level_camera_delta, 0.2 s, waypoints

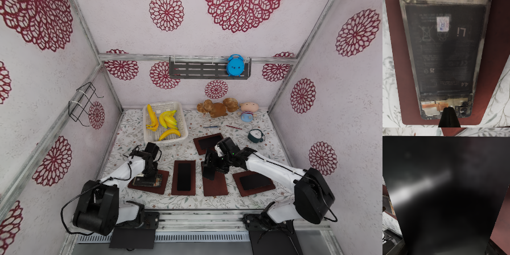R 117 770 372, -52 84 17, 84 54 -10, 73. L -188 827 332, 2 100 7, 6 -7 100, 0. Camera 876, 2 77 64, 100 -2 0

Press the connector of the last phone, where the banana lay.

R521533484494492468459 L495497509504500499541
